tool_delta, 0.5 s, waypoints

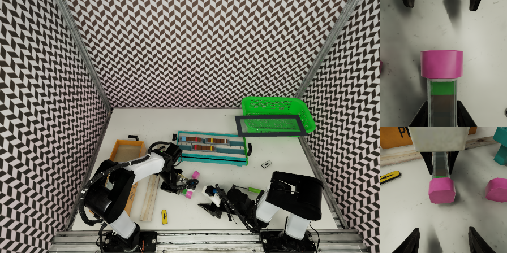R 63 850 288, -82 44 37, 41 0 91, 54. L -46 845 330, 32 94 -13, -36 -1 -93, 30. Camera 883, 0 77 63, 100 -1 0

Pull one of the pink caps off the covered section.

R500500500500500500501 L503493515499505508488
